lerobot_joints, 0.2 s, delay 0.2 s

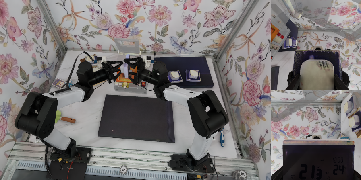R joints 33 103 61 41 -33 90, 389 48 251, 43 90 -2, -1 -1 -100, 93. L joints -16 90 45 44 38 -91, 391 81 248, 58 -82 -2, 3 0 100, 51. Camera -149 -29 865, 55 4 -83, 7 -100 1
{"right_j1.pos": 32.6, "right_j2.pos": 103.4, "right_j3.pos": 61.5, "right_j4.pos": 40.8, "right_j5.pos": -32.5, "right_j6.pos": 89.6, "right_grip.pos": 99, "left_j1.pos": -16.4, "left_j2.pos": 90.2, "left_j3.pos": 44.9, "left_j4.pos": 43.8, "left_j5.pos": 38.4, "left_j6.pos": -91.0, "left_grip.pos": 54}

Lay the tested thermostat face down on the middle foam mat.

{"right_j1.pos": 26.4, "right_j2.pos": 99.6, "right_j3.pos": 62.0, "right_j4.pos": 29.3, "right_j5.pos": -35.8, "right_j6.pos": 81.3, "right_grip.pos": 100, "left_j1.pos": -13.7, "left_j2.pos": 84.0, "left_j3.pos": 44.4, "left_j4.pos": 31.7, "left_j5.pos": 40.1, "left_j6.pos": -81.7, "left_grip.pos": 37}
